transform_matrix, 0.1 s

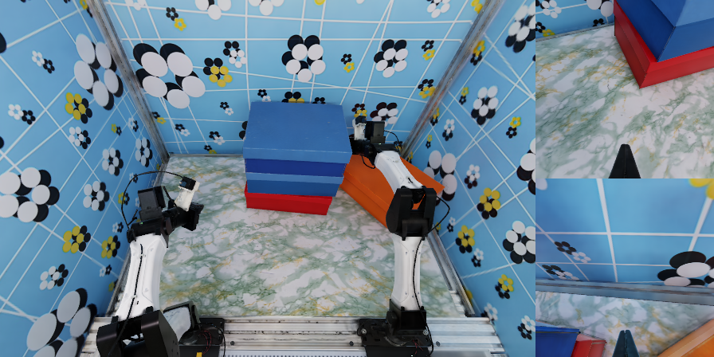R 660 -258 167, 78 22 -58, 14 -97 -18, 0. L 316 293 205, 69 -41 -59, -44 -89 10, 0. Camera -118 73 885, 63 0 -77, 1 -100 0
right matrix: 0.607 0.142 0.782 0.660 -0.058 -0.973 0.223 -0.258 0.792 -0.181 -0.582 0.167; gripper: 0.000
left matrix: 0.570 -0.439 0.694 0.316 -0.193 -0.893 -0.407 0.293 0.798 0.099 -0.594 0.205; gripper: 0.000

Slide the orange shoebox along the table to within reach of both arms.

right matrix: 0.545 0.100 0.833 0.681 -0.023 -0.991 0.134 -0.261 0.838 -0.092 -0.537 0.164
left matrix: 0.537 -0.417 0.733 0.316 -0.238 -0.909 -0.342 0.304 0.809 0.009 -0.587 0.209
